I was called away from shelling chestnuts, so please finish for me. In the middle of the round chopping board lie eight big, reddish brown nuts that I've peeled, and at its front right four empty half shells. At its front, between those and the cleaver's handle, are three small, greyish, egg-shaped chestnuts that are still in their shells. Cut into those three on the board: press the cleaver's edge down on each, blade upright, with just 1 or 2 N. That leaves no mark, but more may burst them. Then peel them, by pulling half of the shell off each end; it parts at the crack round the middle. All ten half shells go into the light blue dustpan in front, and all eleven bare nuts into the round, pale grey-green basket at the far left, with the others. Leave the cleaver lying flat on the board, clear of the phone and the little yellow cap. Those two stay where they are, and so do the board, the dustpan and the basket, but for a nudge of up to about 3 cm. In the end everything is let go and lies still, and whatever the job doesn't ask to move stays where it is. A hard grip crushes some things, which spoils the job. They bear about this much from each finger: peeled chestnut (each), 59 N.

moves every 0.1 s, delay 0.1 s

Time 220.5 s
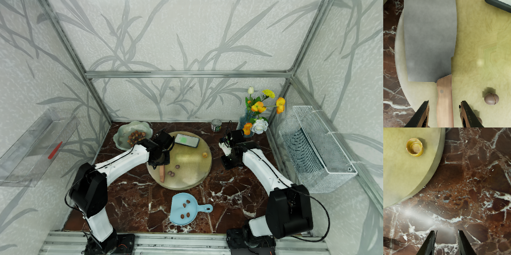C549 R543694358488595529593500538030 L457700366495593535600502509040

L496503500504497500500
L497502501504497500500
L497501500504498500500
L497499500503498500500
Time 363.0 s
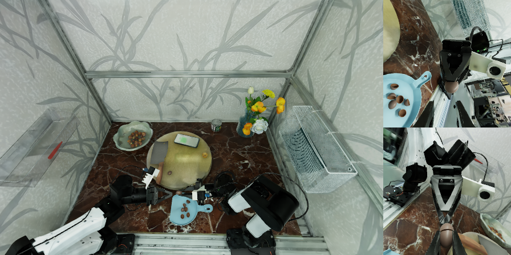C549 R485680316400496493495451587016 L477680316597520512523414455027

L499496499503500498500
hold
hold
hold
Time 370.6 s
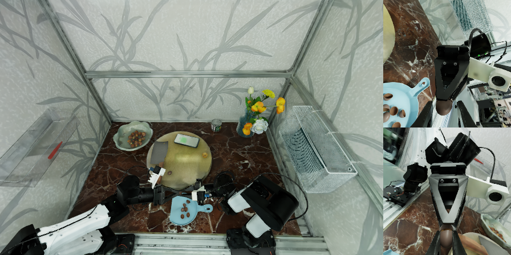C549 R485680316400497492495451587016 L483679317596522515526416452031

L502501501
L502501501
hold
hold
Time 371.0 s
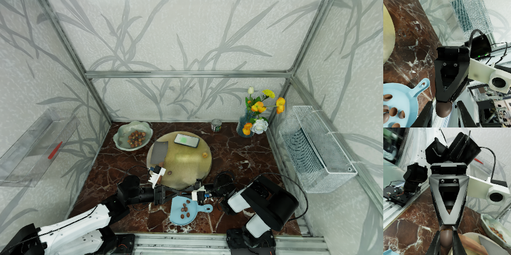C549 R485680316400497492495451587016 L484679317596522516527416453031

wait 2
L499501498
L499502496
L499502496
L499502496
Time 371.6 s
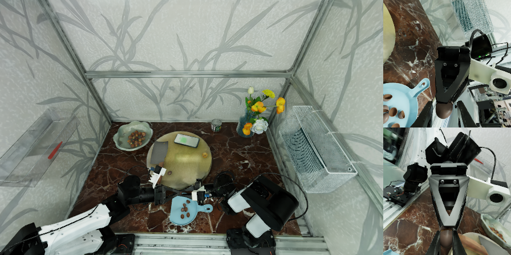C549 R485680316400497492495451587016 L484679317596522516527416453031

L498502498
L498502498
L497503498
L497503498
L498503498
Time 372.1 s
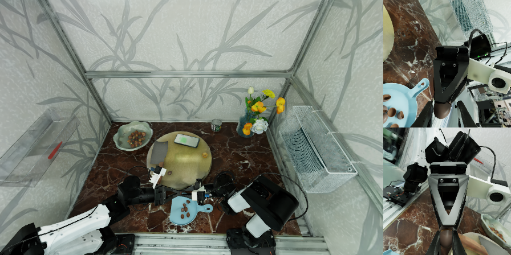C549 R485680316400497492495451587016 L484678316596522516527416453031

L498505498
L498506498
L498505499
L499503499
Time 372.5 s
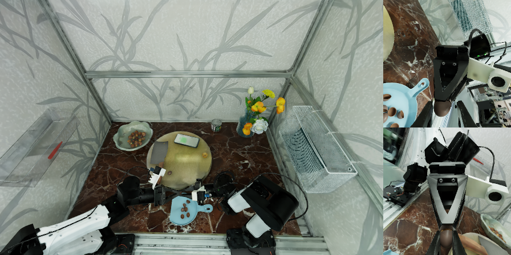C549 R485680316400496492495451587016 L484679316596522516527416453031

hold
hold
L500501500500500500492
L500501500500500500492
L500501500500500500483
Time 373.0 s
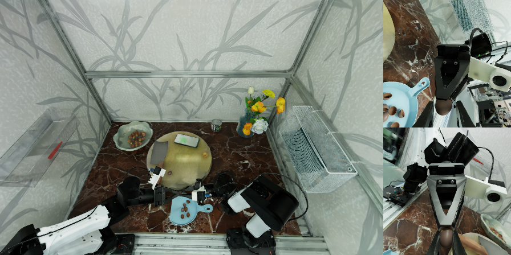C549 R485680316400496492495451587016 L484679316596522516527416453026

L500500500500500500485
L500499500500500500487
L500499500500500500488
L500499500500500500492
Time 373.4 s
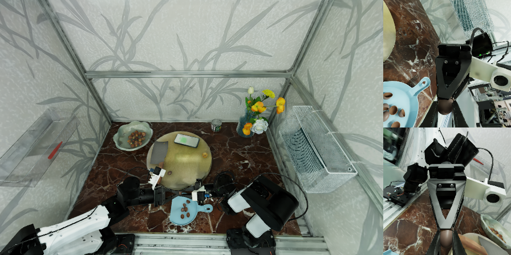C549 R485680315400496492495451587016 L484679316596522516527416453018

L500499500500500500492
L500499500500500500492
hold
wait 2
R500500500499500500514
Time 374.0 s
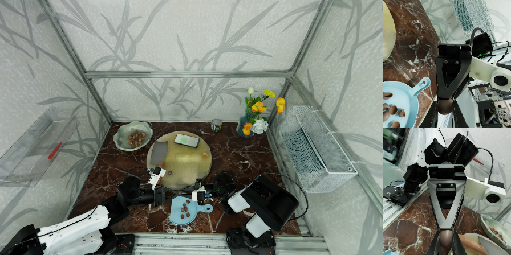C549 R485680315400496492495451587016 L484679316596522516527416453018

R500500500499500500507
hold
hold
hold
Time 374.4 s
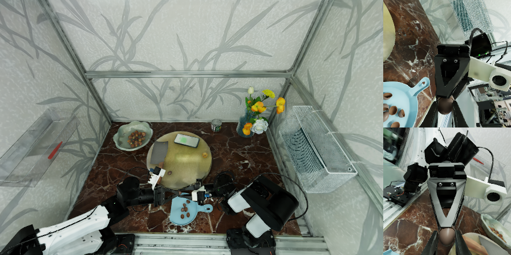C549 R485680316400496492495451587023 L483679316596522516527416453018

hold
hold
R501499500
R502499500
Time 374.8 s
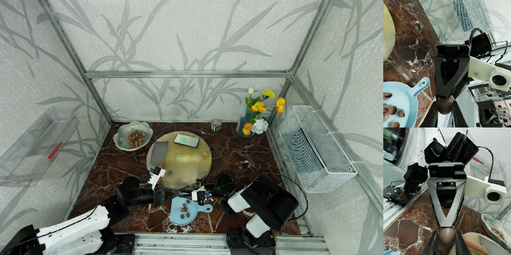C549 R485680316400497492495452588023 L483679316596522516527416453018

R502499500
R502499500
R502499499
R502499499
R502498499
R501498499
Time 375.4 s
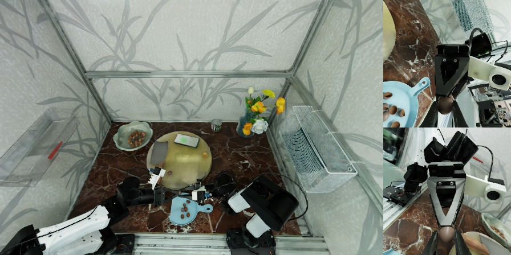C549 R486681316400497493495453588023 L483679316596522516527416453018

R501497499
R500497499
R500497499
R500498500
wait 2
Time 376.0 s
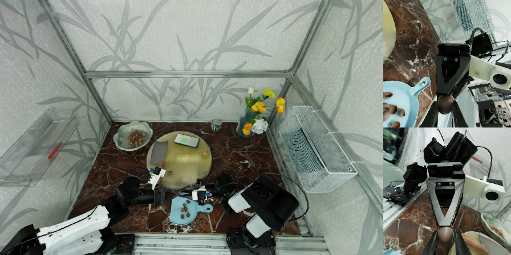C549 R486680316400496493495452588023 L484679316596522516527416453018

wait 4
R499499500
hold
hold
hold
R499500500500500500491
R499500500500500500491
R499500500500500500486
R499500500500500500488
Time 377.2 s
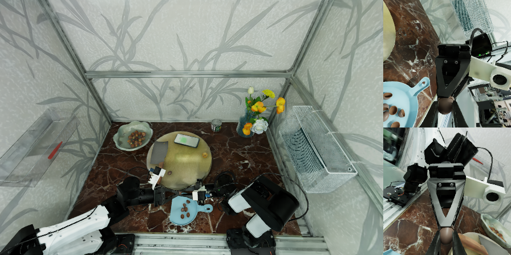C549 R486680316400496492495452587015 L484679316596522516527416453017

R499500501500500500488
R499500501500500500493
R500500501500501500493
R499500501500500500493
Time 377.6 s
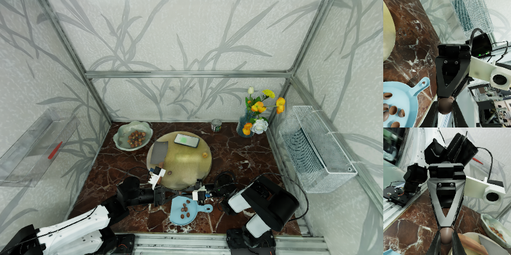C549 R486680316400496492495452587015 L484679316596522516527416453017

hold
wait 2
L500500500500500500514
L500500500500500500507
hold
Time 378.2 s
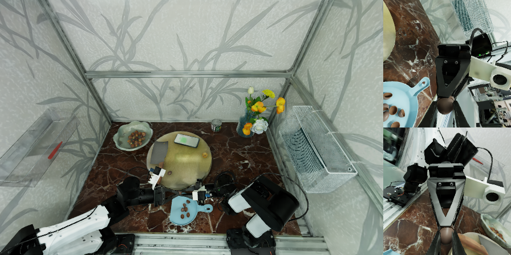C549 R486680316400496492495452587015 L484679316596522516527416453024

hold
R500502500
hold
hold
L501500500
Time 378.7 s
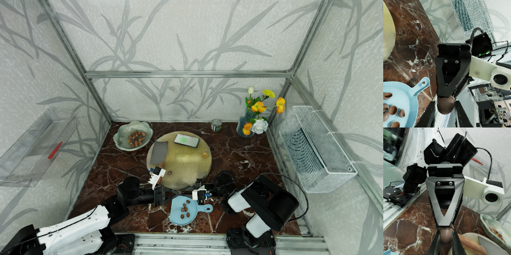C549 R485680316400496492495451587015 L484679316596522516527416453025

L503500501
L503500501
L502499500
L501497500
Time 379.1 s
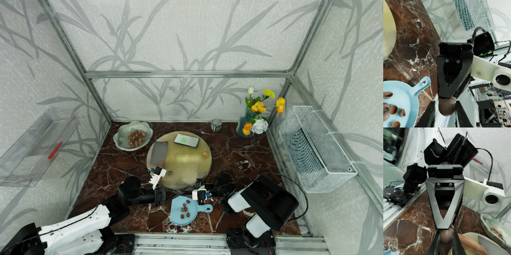C549 R485680316400496492495452587015 L484680316596523516528416454025

L501497500
L501497500
L500497501
L500497502
L500497502
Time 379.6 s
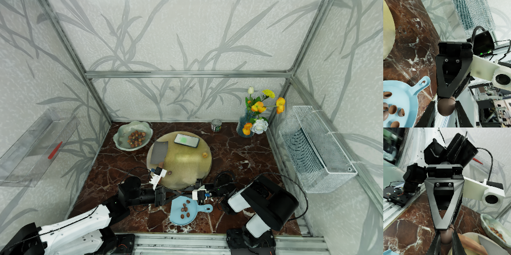C549 R485680316400496492495452587015 L484680316596523515528416454025

L500497501
L500498501
hold
hold
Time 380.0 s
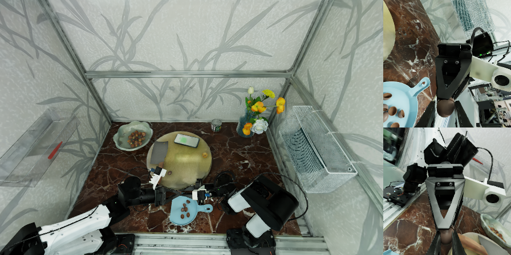C549 R485680316400496492495452587015 L484679316596522516527416453025

hold
L499499500
L497498501
L497498501
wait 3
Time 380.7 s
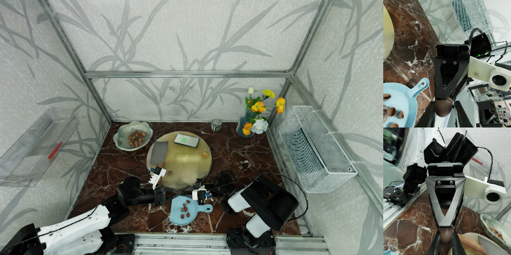C549 R485680316400496492495451587015 L484679316596522516527416453025

hold
L500502499
L500502499
L500502499
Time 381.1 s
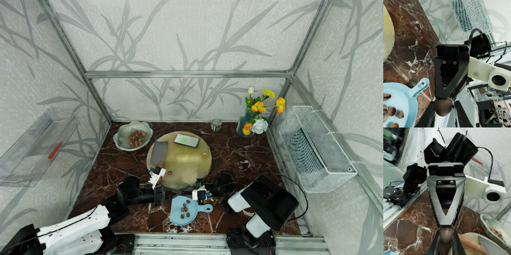C549 R485680316400496492495451587015 L484679316596522516527416453025

hold
hold
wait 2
L500501500500500500491
L500501500500500500491
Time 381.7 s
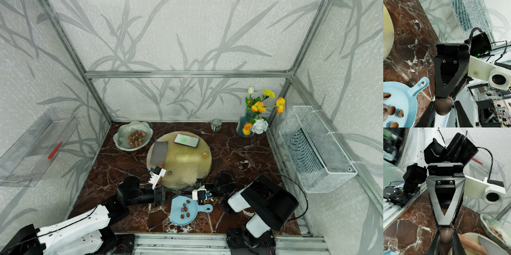C549 R485680316400496492495451587015 L484679316596522516527416454021

L500500500500500500485
L501499500501501499486
L501499500501501500487
L501499499501501499492
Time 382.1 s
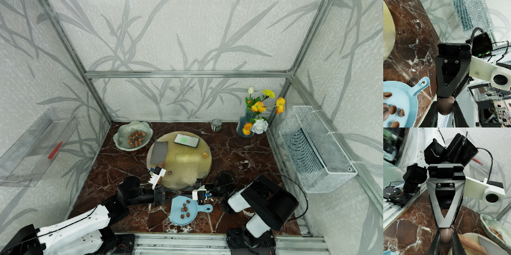C549 R485680316400496492495451587015 L484679316596522516527416454018

L501499499500500499492
L501499500500500499492
hold
hold
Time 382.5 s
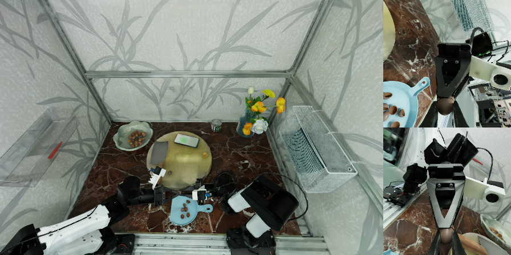C549 R485680316400496492495451587015 L484679316596522516527416453018

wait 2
L497498499
L494498499
L493497498
L490497497
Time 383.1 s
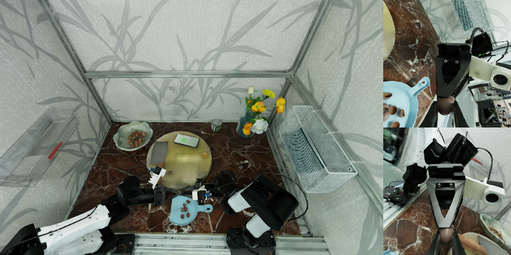C549 R485680316400496492495451587015 L484679316596522515527416453018

L488498498
R501502500 L488498499
R502504501 L490500500
R503505502498501498490 L492502501
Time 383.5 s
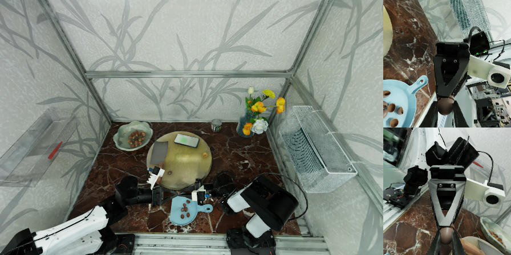C549 R484678315401494490494450586015 L482678315597521514525415453018

R504506503498502498490 L492502502
R504506503498502498490 L493502502
R504506503498502498490 L493502502
R504506503498502498490 L493502502
R504506503498502498490 L493502502
R504506503498502498490 L493502502
R504506503498502498490 L493502502
R504506503498502498490 L493502502
R504506503498502498490 L493502502
R504506503498502498490 L493502502
R504506503498502498490 L493502502
R504506503498502498490 L489502501
R504506503498502498490 L486501501
R504506503498502498490 L483500500
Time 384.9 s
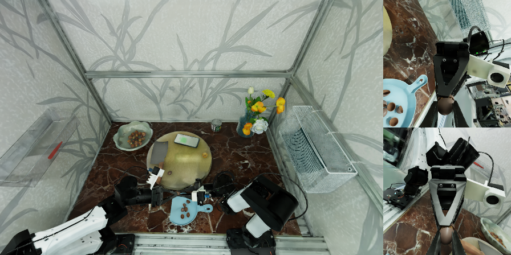C549 R484678314401494490494449586015 L482677314597521513525415453018

R505507504497502497490 L483501501
R504506503498502498490 L486503500
R500498500 L489513496497500505490
R500494498503500502490 L489518496495500506490
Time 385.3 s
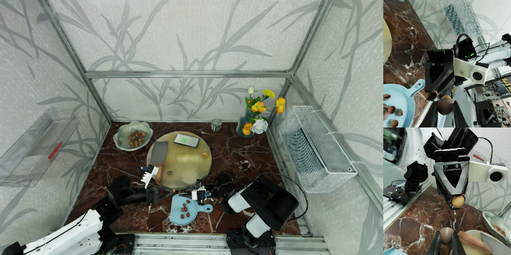C549 R486681316400498493494454589015 L478673315597516516522416450018

R500494498503500502490 L489517496495500506490
R499494498503500502490 L492517496496500505490
R499494499502500502490 L494518497495500505490
R500496500 L495518498495499505490
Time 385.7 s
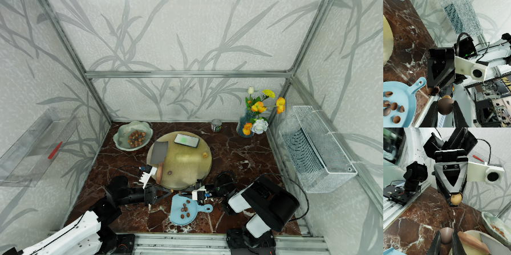C549 R486681316400498493495453588015 L477672315597517515522417450018

R500496500 L495518498495499505490
R500497500 L496518498495499505490
L496516499496499505490
L497511499497499503490
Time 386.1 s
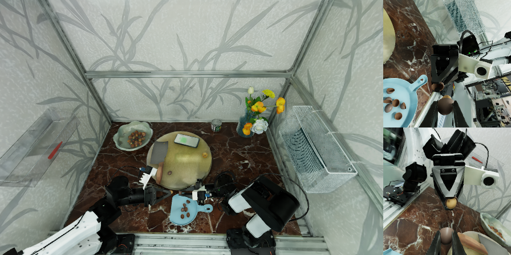C549 R486680316400497493496452587015 L476675315597519515524416452018

L498505500
L499502500
hold
hold
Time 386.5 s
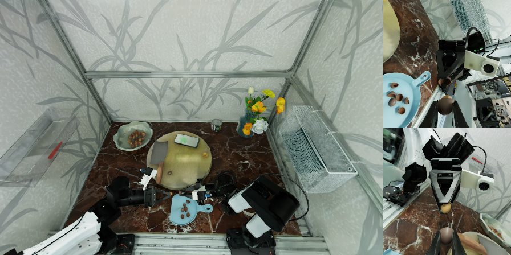C549 R486680316400496493496451587015 L475677314597522515526415454018

hold
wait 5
R502511498501499492490
R505523496502499485490
R507534493502499478490
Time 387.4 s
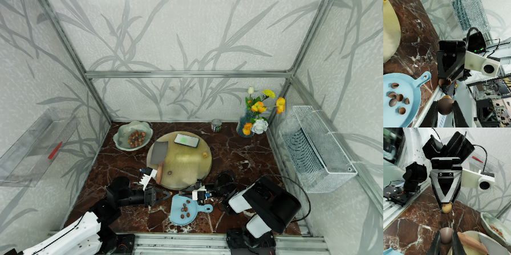C549 R486680316400498493495451587015 L475677314596522515526415454018

R508547493500499473490
R507557493498500470490
R507561493497500468490
R507560491498500468490
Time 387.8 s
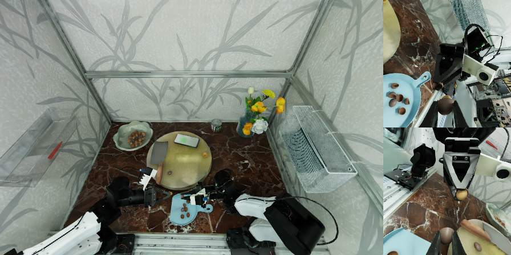C549 R488688314402518494486450585015 L475677314596522515526415453018

R506557490499499469490
R505554490501499470490
R504552490501499470490
R503551492501500470490
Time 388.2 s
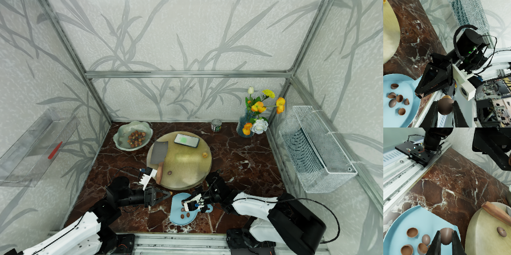C549 R488704311412547494471457585015 L475677314596521515526416453018

R504548493502500470490
R505535496502500478490
R506522499501500486490
R506513500501500492490
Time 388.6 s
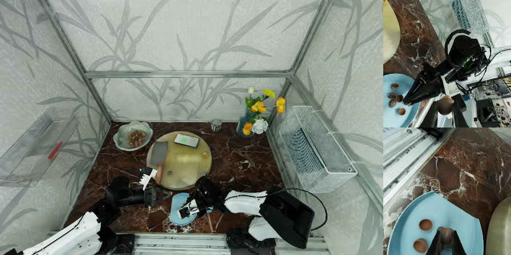C549 R488713309424564494463463585015 L475677314596521515526416453018

R504508499500499495490
R502505499500499496490
R501504498499498497490
R500503497499498498514
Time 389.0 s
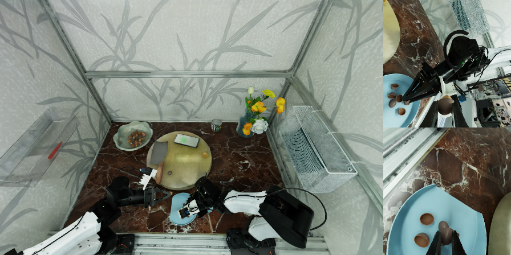C549 R489715310426568496462464585015 L475677314596521515526416453018

R500503497499498499513
R500502497499499500510
hold
hold
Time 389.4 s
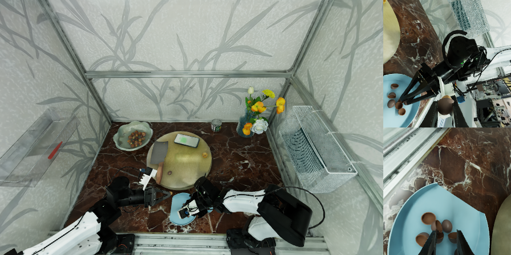C549 R489716309428569495461465585027 L475677314596521515526416453018

hold
hold
hold
R498488501499499508500
R497477503499499515500
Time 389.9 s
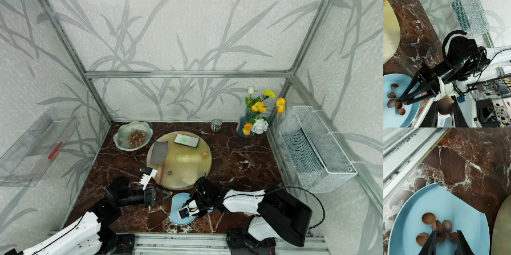C549 R489716309427568494460465585027 L475677314596521515526415453018

R497466505499500522500
R497459507499500526500
R495455506498500527500
R494453506498499528500
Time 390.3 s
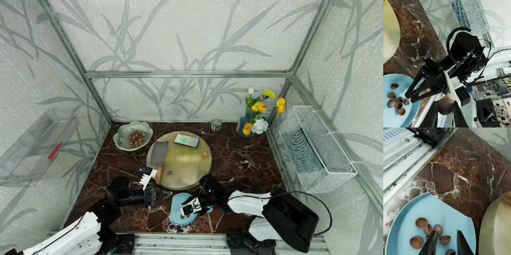C549 R488708311416554494468459585027 L475677314596521515526415453018

R495453505498499528500
R495451505498499529500
R496450506499499529500
R496450506499499529500
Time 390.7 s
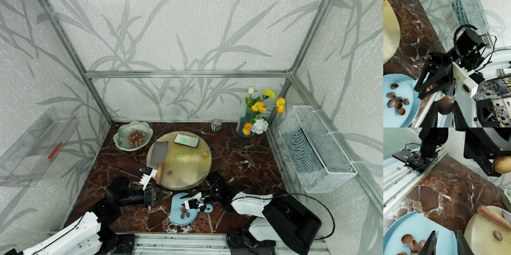C549 R486695313404528493480454587027 L475677314596521515526415453018

R497451507499500529500
R498449507499500529500
R500458505501501523500
R503466503502501516500
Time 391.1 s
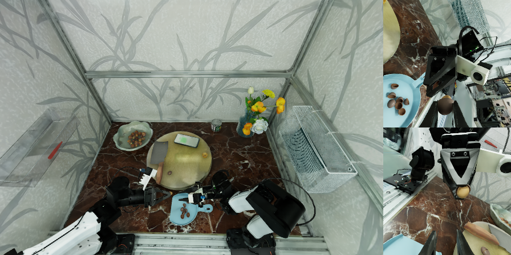C549 R485687315401508492489454588027 L475677314596521515526415453018

R505476500503501510500
R505486501501502506500
R504493502500503503500
R504496503499503502500
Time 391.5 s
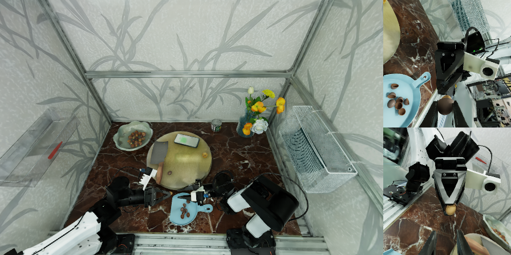C549 R485681315401498490493451587027 L475677314596521515526415453018

R503499503
R502498503
R501499502
hold
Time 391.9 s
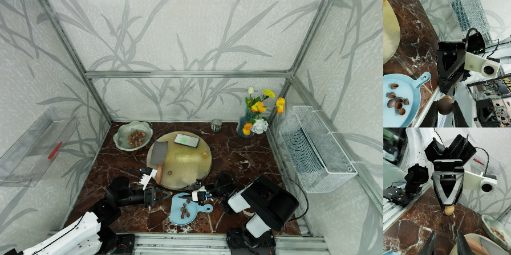C549 R485680315400496491494452587027 L475677314596521515526415453018

hold
L504501500
L509502501
L512503502
